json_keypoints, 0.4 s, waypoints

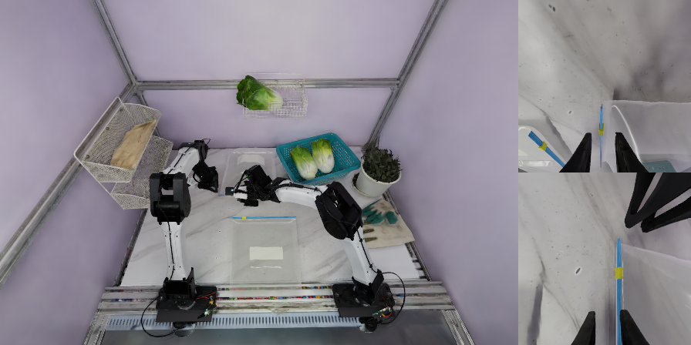R 376 134 74, 32 62 -72, 92 -1 40, 21. L 422 245 77, -1 -27 -96, 100 -3 -1, 21. Camera -162 52 874, 65 0 -76, -1 -100 -1
{"right": {"points": [338.1, 59.5, 160.6, 357.6, 133.9, 66.2, 395.2, 133.6, 82.8]}, "left": {"points": [423.7, 278.0, 192.0, 442.6, 244.4, 76.5, 401.4, 245.6, 76.7]}}

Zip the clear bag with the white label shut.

{"right": {"points": [352.7, 68.4, 165.6, 373.6, 143.7, 72.2, 410.8, 143.1, 88.9]}, "left": {"points": [423.5, 278.0, 192.0, 441.9, 244.2, 76.5, 401.5, 245.5, 76.8]}}
